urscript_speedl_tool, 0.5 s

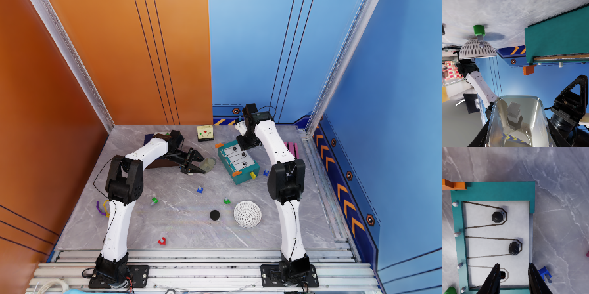R 114 737 633, -12 95 28, 90 -1 44, 29. L -72 744 525, 93 26 -27, 30 -9 95, 45. Camera 879, 0 76 65, 100 0 0

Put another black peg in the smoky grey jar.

speedl(in_tool([0.000, 0.000, 0.002, 0.00, 0.00, 0.00]), a=5) # right
rq_move(172) # right
speedl(in_tool([0.000, 0.000, 0.000, 0.00, 0.00, 0.00]), a=5) # left
rq_move(160) # left
